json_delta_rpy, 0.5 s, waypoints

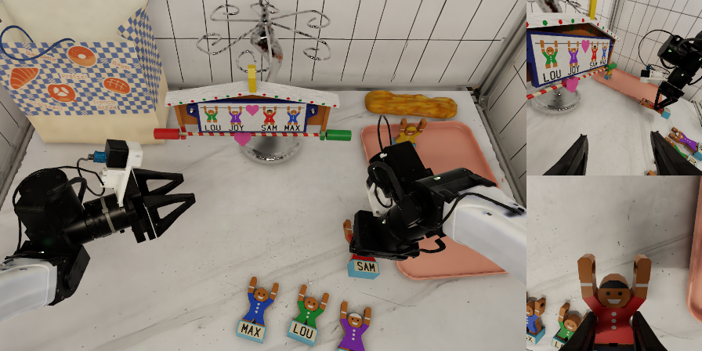R 277 -183 72, 13 21 -97, -4 -98 -22, 35. L 330 129 186, 44 -90 -8, -84 -44 31, 57. Camera 4 5 714, 56 -1 -83, -1 -100 1

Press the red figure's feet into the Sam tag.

{"right": {"position": {"x": -3.9, "y": -24.6, "z": -45.1}, "rotation": {"roll": -11.8, "pitch": 1.6, "yaw": 1.6}, "grip": 0.00}, "left": {"position": {"x": 27.8, "y": 19.5, "z": -4.1}, "rotation": {"roll": 13.1, "pitch": -26.0, "yaw": -0.8}, "grip": 0.58}}
